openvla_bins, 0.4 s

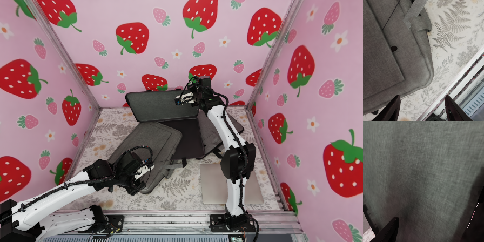R 54 -156 850, -29 -36 89, -23 -87 -43, 69. L -190 277 721, 28 43 86, 62 60 -51, 60. Camera 879, -2 -63 -78

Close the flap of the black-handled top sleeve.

129 128 128 128 128 128 193 128 128 128 128 128 128 167
